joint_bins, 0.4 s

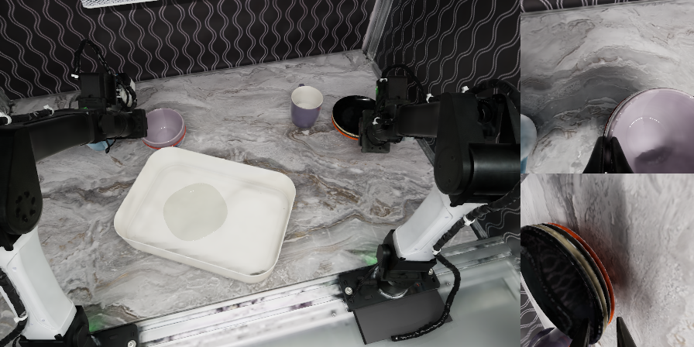R joints -15 92 44 -8 -1 90, 361 -397 47, 54 -13 -83, -80 21 -56, 24. L joints -14 113 75 -9 5 -3, 498 170 81, 61 -24 -75, -25 -96 10, 8. Camera -128 1 723, 54 -13 -84, -23 -97 0

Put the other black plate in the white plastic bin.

128 128 128 128 128 128 58 128 128 128 128 128 128 0
